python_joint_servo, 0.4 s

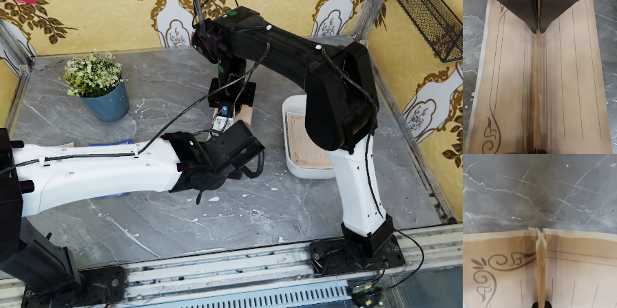R joints 34 125 113 -79 -1 50, 345 -69 121, -1 0 -100, -28 -96 0, 2. L joints -67 99 66 -28 -32 -42, 236 -37 125, 65 -18 -74, -28 -96 -2, 2. Camera -115 -13 702, 51 -6 -86, -12 -99 0
right.servo_j([0.587, 2.179, 1.971, -1.384, -0.012, 0.872])
right.gripper.move(0.002)
left.servo_j([-1.175, 1.728, 1.155, -0.492, -0.553, -0.741])
left.gripper.move(0.002)

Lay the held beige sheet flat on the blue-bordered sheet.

right.servo_j([0.587, 2.181, 1.983, -1.396, -0.011, 0.863])
right.gripper.move(0.064)
left.servo_j([-1.173, 1.730, 1.147, -0.490, -0.551, -0.742])
left.gripper.move(0.000)
